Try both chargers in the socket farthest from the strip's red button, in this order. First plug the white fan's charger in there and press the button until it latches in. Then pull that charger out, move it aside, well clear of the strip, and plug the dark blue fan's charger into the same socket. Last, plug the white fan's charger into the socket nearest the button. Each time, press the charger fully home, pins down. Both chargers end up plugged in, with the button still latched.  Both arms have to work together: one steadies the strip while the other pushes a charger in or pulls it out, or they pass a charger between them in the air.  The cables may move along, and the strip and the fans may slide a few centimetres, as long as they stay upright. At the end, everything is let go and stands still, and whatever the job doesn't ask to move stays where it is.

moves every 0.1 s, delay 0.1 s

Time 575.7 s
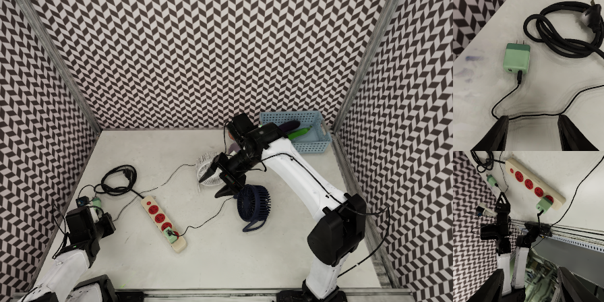C551 R483655342428567481568561458060 L383709344471568567591497542055

L485475528521509511500
L488469530522510511500
L487466529522509511500
L485473523519507510500
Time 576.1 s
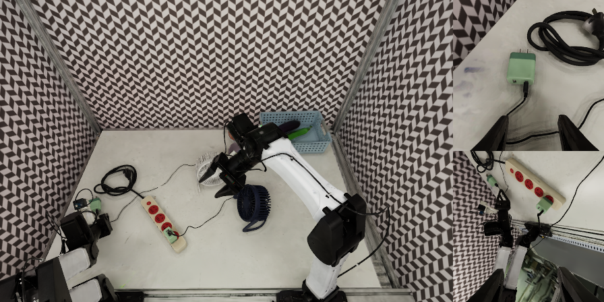C551 R483655342428567481568561458060 L379711347472561574592496538055

L488475521517506510500
L489473521517506510500
L489473520516506510500
L488473518516505510500
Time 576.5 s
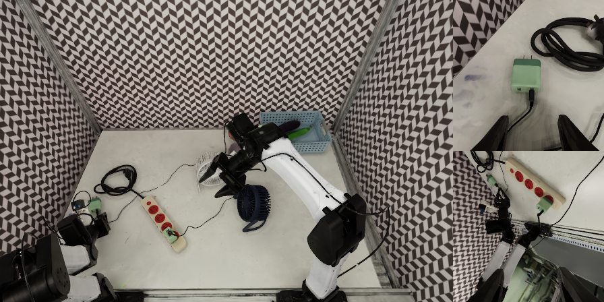C551 R483655342428567481568561458060 L376713348472556578593496536055

L488475517515505509500
L491475516514505509500
L493473515513505508500
L495472514512505508500
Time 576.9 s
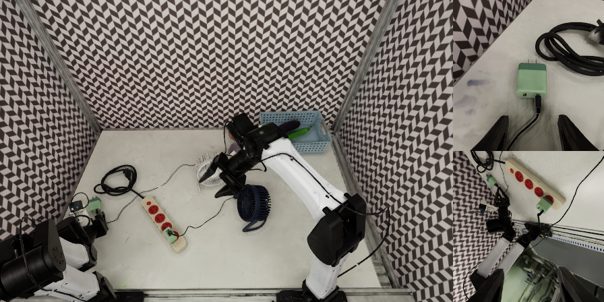C551 R483655342428567481568561458060 L374714349472552580593496535055

L496474513510504507500
L496477511509504507500
L496478511508504507500
L496479510508503506500
